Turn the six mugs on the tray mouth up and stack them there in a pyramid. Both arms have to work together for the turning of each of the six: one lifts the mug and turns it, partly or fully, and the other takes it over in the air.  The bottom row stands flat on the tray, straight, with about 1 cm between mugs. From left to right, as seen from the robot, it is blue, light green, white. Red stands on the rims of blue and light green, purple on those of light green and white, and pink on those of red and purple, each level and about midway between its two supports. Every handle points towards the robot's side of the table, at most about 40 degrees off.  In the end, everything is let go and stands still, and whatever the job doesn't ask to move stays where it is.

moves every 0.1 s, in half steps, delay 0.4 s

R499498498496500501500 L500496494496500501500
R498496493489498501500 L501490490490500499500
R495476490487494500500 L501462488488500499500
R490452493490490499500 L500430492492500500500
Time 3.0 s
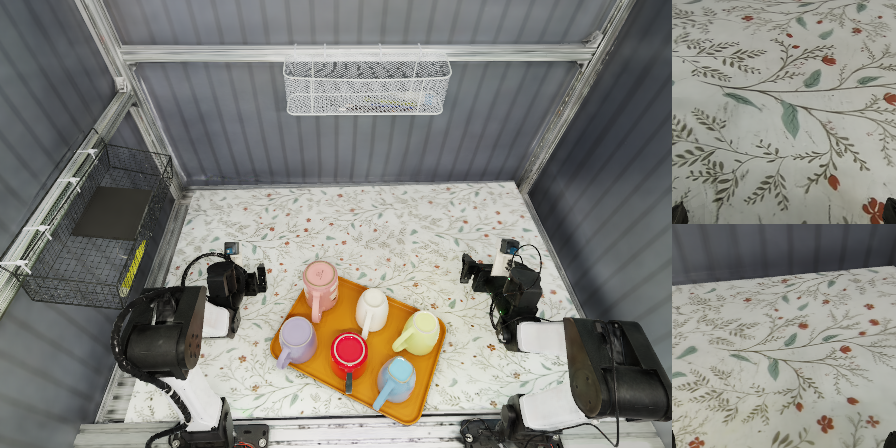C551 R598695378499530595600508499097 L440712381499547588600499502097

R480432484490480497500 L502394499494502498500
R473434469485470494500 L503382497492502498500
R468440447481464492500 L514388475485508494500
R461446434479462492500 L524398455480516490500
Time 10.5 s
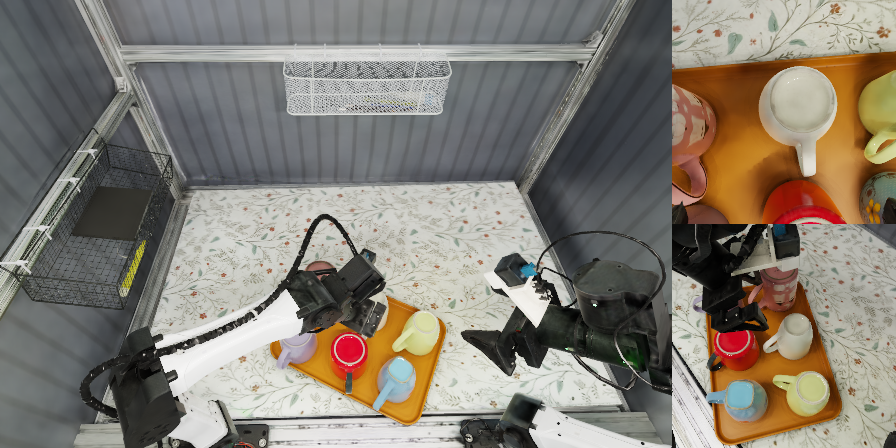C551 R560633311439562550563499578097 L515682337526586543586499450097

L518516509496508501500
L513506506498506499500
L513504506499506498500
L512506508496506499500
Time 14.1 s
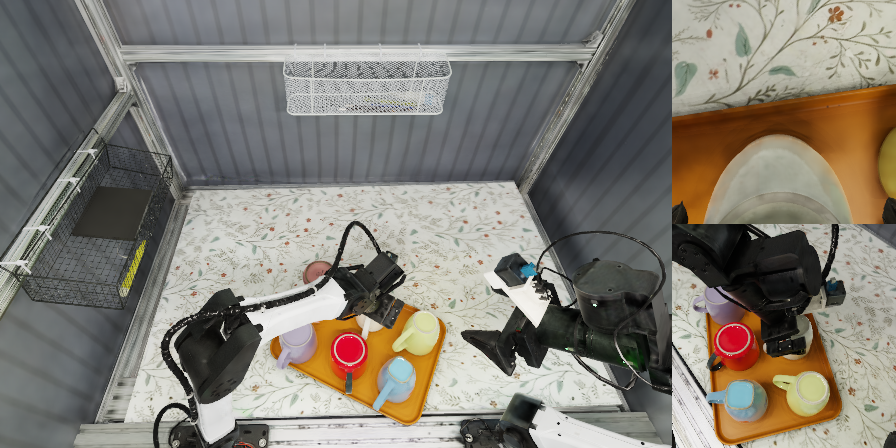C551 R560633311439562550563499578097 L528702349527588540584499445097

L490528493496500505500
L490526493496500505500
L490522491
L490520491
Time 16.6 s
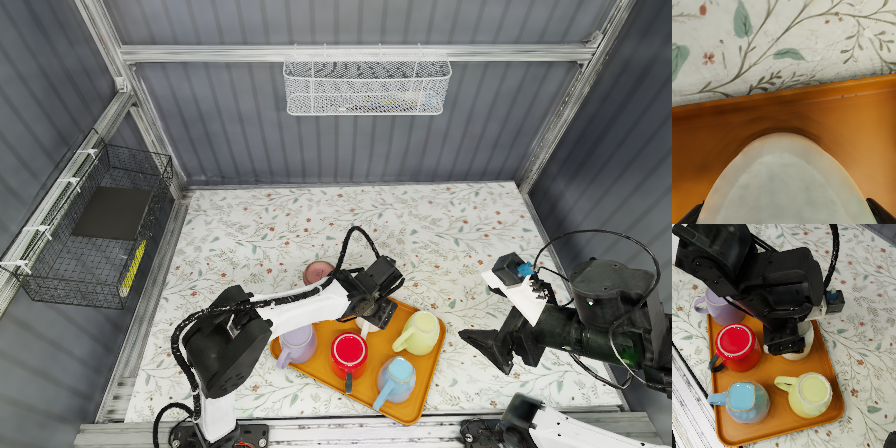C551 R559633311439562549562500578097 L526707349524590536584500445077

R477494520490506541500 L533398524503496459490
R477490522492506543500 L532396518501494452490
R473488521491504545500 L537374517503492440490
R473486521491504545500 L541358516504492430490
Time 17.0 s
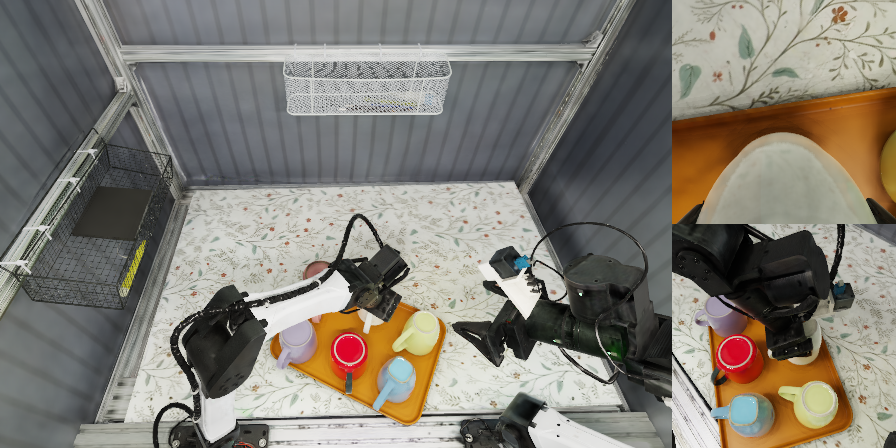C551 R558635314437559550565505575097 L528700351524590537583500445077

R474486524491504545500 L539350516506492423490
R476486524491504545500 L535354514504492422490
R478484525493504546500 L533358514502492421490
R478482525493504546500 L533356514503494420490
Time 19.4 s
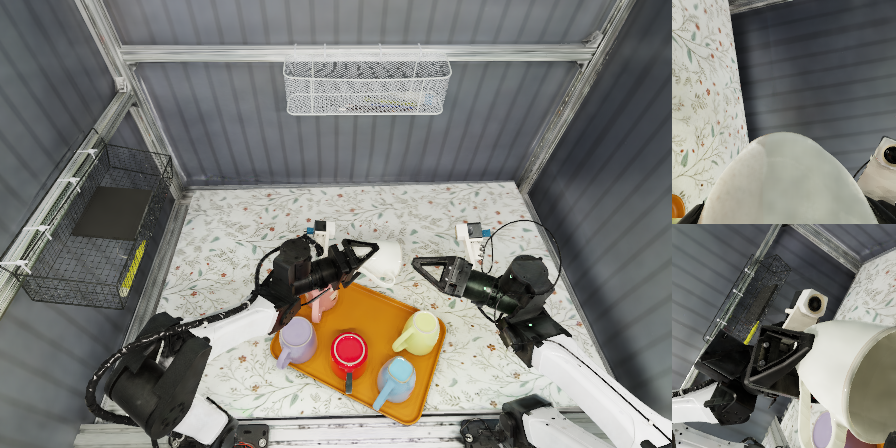C551 R542652345409500542521586546097 L523665359589510545517402488077

R499496512497496510500 L488410505517498463490
R499494510498498508500 L488410505518496466490
R499496510496498507500 L489412503519496470490
R499500510496498505500 L488416505519496472490
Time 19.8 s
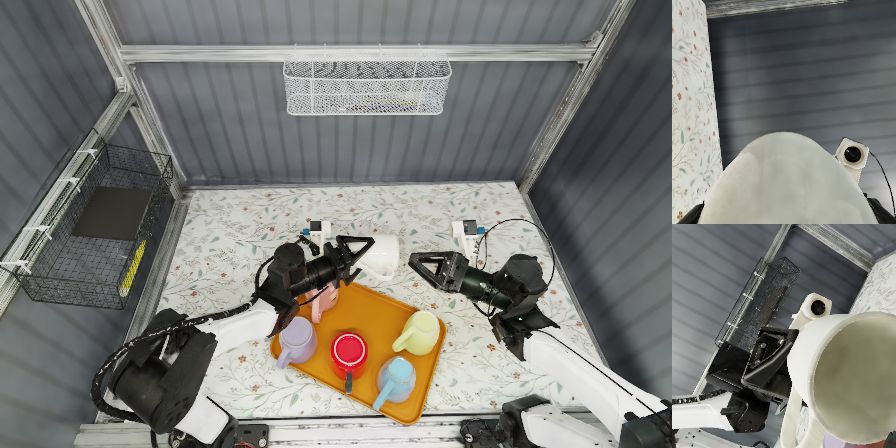C551 R541652347408496539515588545097 L522662360589500547505400492077

R500500508 L491420504519498476490
R501498504 L491424502521498479490
R502492501 L492424500520498481490
R502492501 L492424500522498481490
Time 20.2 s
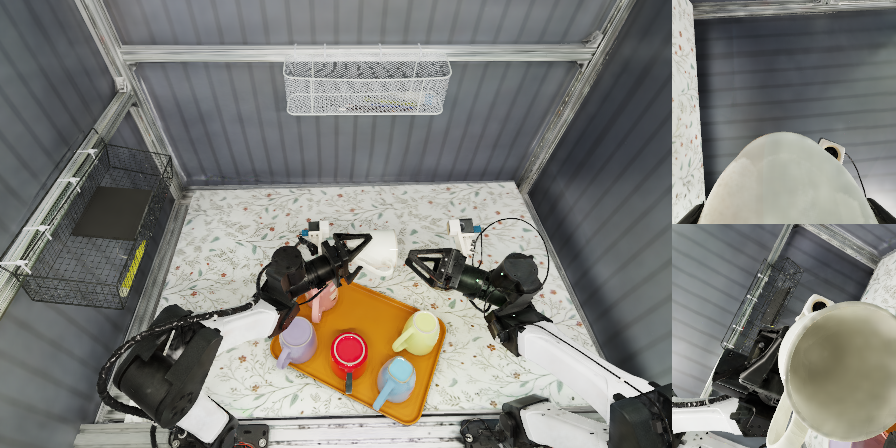C551 R540653349408494538512590543097 L522660361588495548497400494077

R504494501 L492424500522498481490
R504494501 L492428500522498483490
R502494501 L494436498520498487490
R502496501 L497444497518498489490
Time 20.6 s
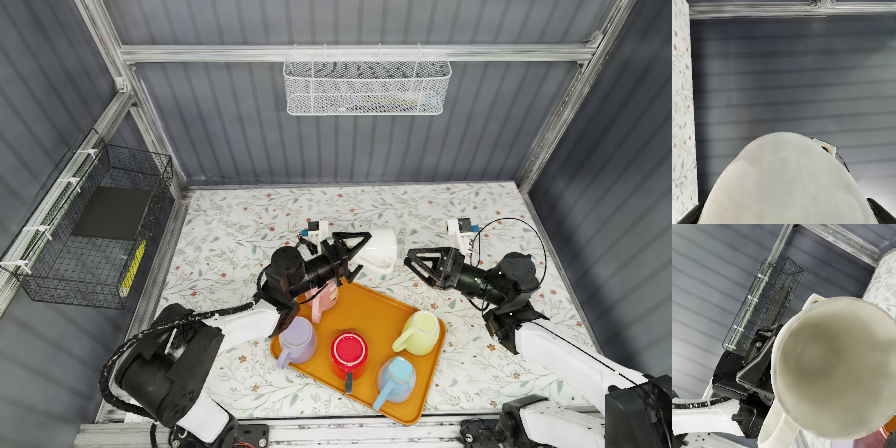C551 R539654350408493538511590542097 L522660362587494548495400495077

R504496501 L497454497515500492490
R504496501 L497470497510500495490
R502496501 L499484496
L499492496
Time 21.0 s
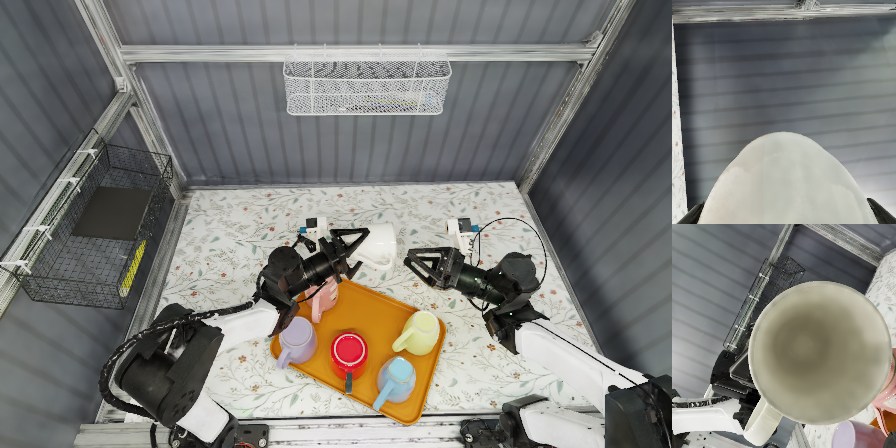C551 R539653350407493537510590542097 L521655362586487549491401491077

hold
hold
L502504501
L502508501
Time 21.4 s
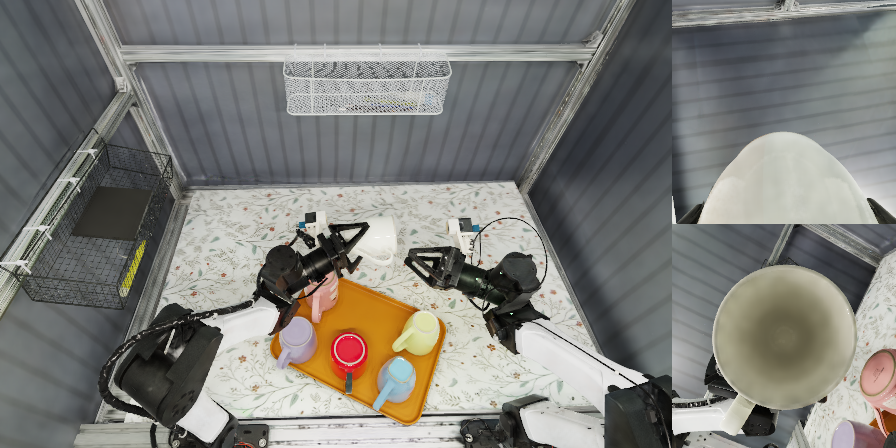C551 R540653350408493538510590542097 L521651362586482548487402485077

L502508501
L502508501
L502508501
L502508501
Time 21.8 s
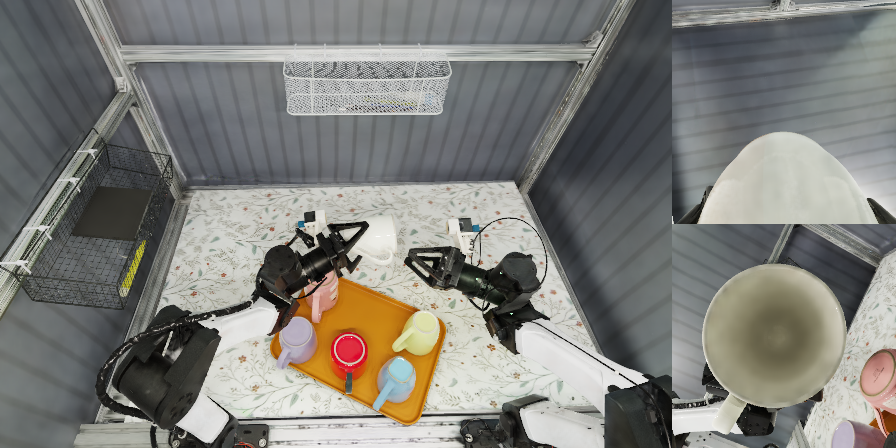C551 R540653350408493538510590542097 L521650362586481548487402485077

L502506501
L502506501
L502504501
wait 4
R489494516
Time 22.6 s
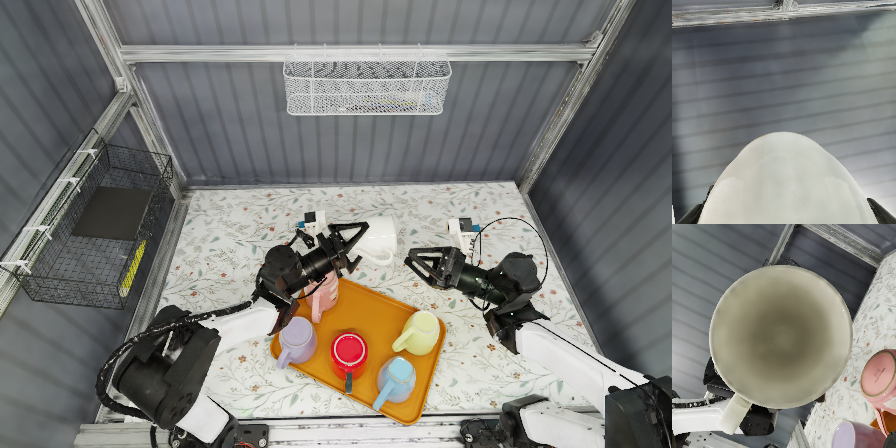C551 R540653350408493538510590542097 L521650362586482548487402486077

R478490531499502502500 L500500500
R464488544
R457494546
R469496537
R473496534
R477498531
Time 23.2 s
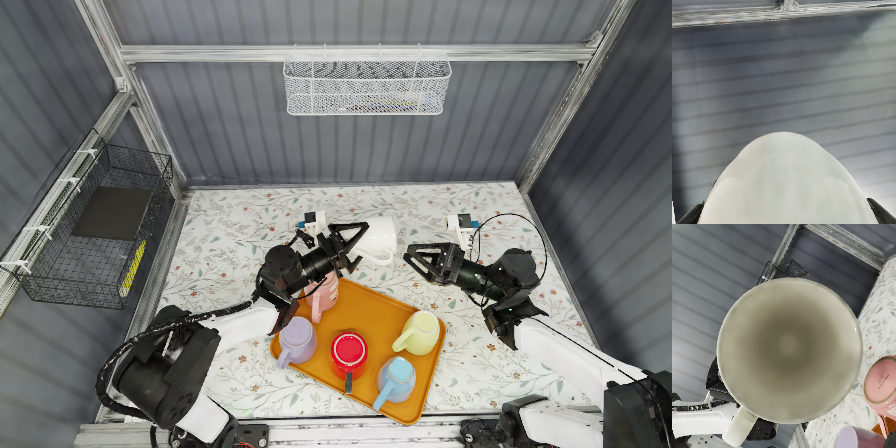C551 R538651352407492537510590543097 L521650362586482548488402486077

R477500531
R483504524
R488506521
R486506521
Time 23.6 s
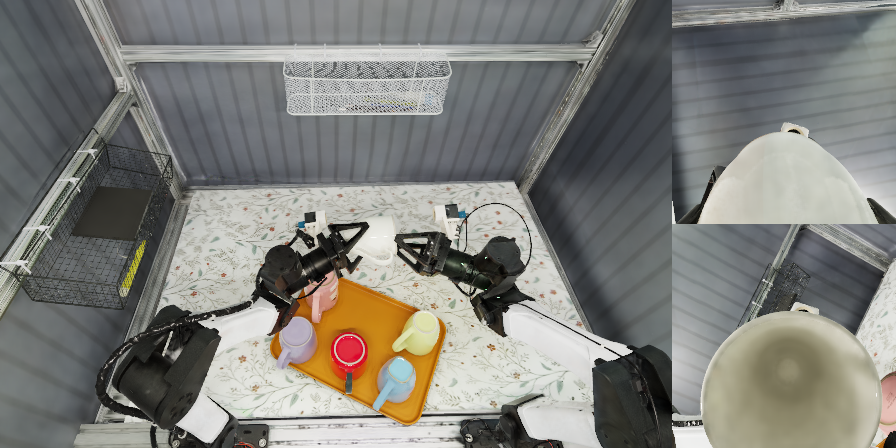C551 R533650356407492536509590542097 L521650362586482548488402486077

R483506522
R484508520499502498500
R484508518
R486510519
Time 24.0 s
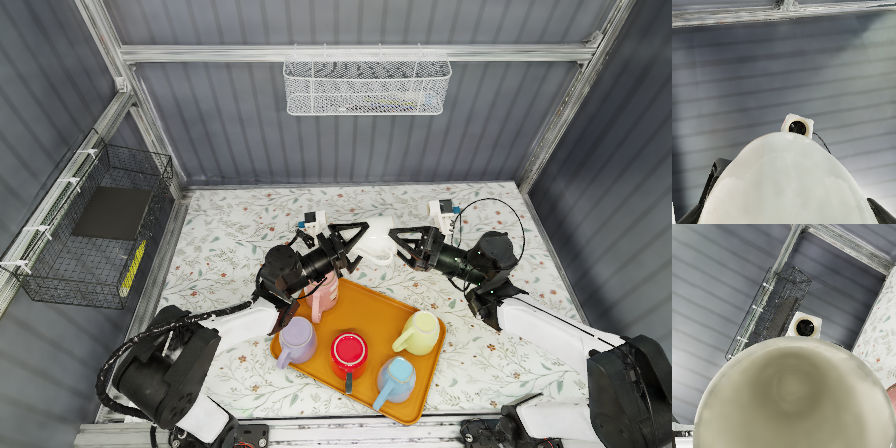C551 R530649358407492537509590543097 L521650362586482548487402486077

R487512515
R492514512
R493514510
R495514511
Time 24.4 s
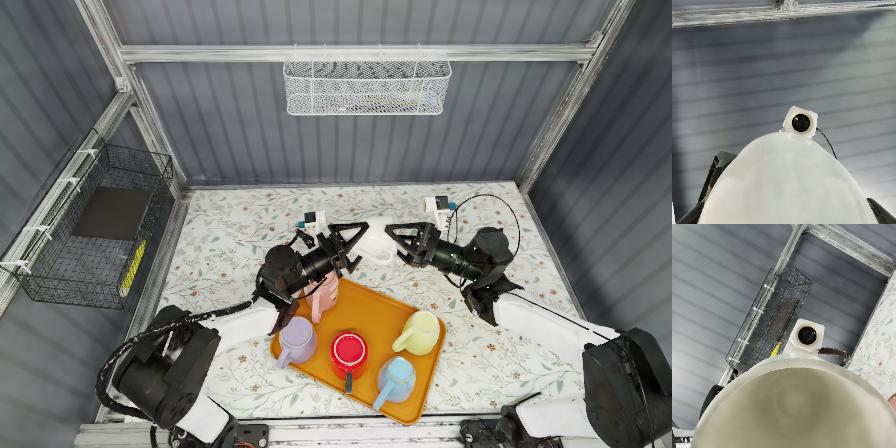C551 R529648360407491537508590543097 L521650362586482548487402486077

R495514511
R495514509
R498510506
R499504504
